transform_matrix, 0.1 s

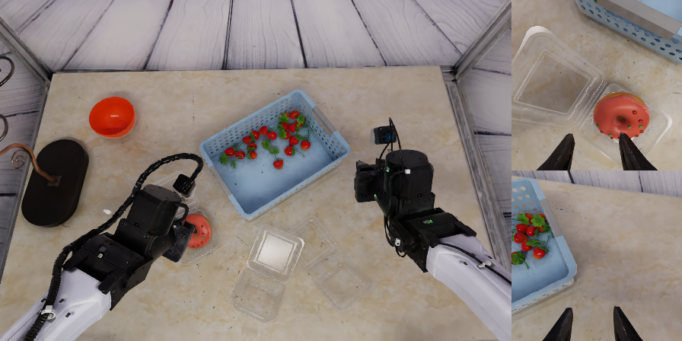R 421 -243 118, 75 1 -66, 8 -99 8, 35. L 308 165 95, 45 -11 -89, -45 -89 -12, 42. Camera 156 7 761, 37 -1 -93, -2 -100 0
right matrix: 0.651 0.077 0.755 0.421 0.109 -0.994 0.008 -0.243 0.751 0.077 -0.656 0.118; gripper: 0.035
left matrix: 0.774 -0.447 0.448 0.308 -0.450 -0.887 -0.107 0.165 0.445 -0.118 -0.887 0.095; gripper: 0.042

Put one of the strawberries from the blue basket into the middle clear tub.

right matrix: 0.745 0.123 0.655 0.424 0.145 -0.989 0.020 -0.215 0.651 0.081 -0.755 0.117
left matrix: 0.642 -0.647 0.411 0.298 -0.631 -0.751 -0.197 0.181 0.436 -0.132 -0.890 0.102; gripper: 0.041
